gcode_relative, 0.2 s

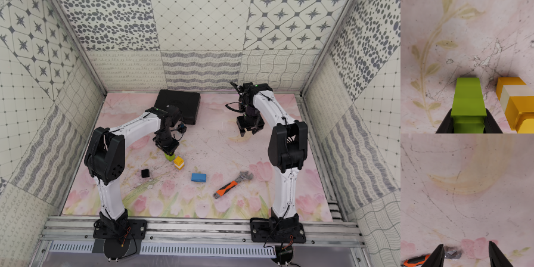R 391 -216 107, -4 -2 -100, 22 -98 1, 52. L 316 141 60, -2 1 -100, -64 -77 1, 31. Camera -160 -33 898, 57 3 -82, 2 -100 -2

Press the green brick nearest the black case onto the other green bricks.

T1 G91 G1 X0.0 Y0.0 Z0.0 A0.0 B0.0 C0.0 S51.9
T2 G91 G1 X0.4 Y-0.1 Z-0.4 A0.0 B0.0 C0.0 S0.0
